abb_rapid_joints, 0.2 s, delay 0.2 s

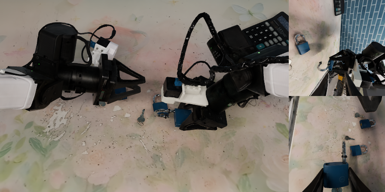R joints 26 87 53 -37 -32 -60, 242 -88 95, 1 59 -80, 100 2 2, 45. L joints -25 93 43 18 54 -64, 292 19 150, 11 -94 -32, 5 -32 95, 31. Camera -117 -12 716, 56 2 -83, 2 -100 -1
T_ROB_R: MoveAbsJ [26.3,87.2,52.7,-36.8,-31.9,-59.8], vmax, fine, tool0;
T_ROB_R: g_MoveTo 45.4;
T_ROB_L: MoveAbsJ [-24.9,92.8,43.3,17.8,53.7,-64.1], vmax, fine, tool0;
T_ROB_L: g_MoveTo 30.6;

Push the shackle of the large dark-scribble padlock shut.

T_ROB_R: MoveAbsJ [25.2,88.2,56.1,-38.9,-38.6,-65.7], vmax, fine, tool0;
T_ROB_R: g_MoveTo 0.0;
T_ROB_L: g_MoveTo 30.8;
